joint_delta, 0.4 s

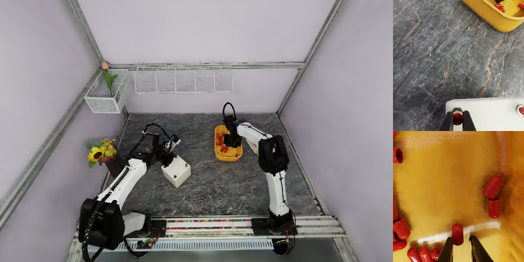R joints 20 129 102 -56 6 31, 444 -163 19, 15 -5 -99, -22 -98 1, 21. L joints -11 72 50 -29 23 27, 313 172 147, 48 -50 -72, -73 -68 -1, 8. Camera -124 60 877, 63 -1 -78, -2 -100 0

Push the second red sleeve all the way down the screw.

R500499503507500500501 L500500500500500500495
